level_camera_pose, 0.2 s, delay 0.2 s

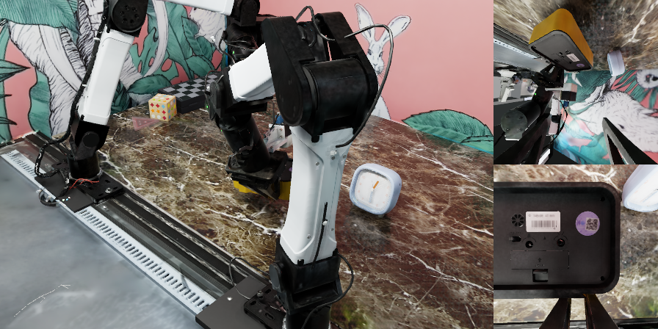R 45 508 748, 33 91 23, 81 -15 -57, 16. L 40 381 916, 33 46 -82, 91 8 41, 71. Camera 579, 0 51 86, 100 0 0
R511627437533591523581485443016 L510595479533546418591508541071

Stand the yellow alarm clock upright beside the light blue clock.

R518617439552581528583458464000 L510595479533546418591508541072
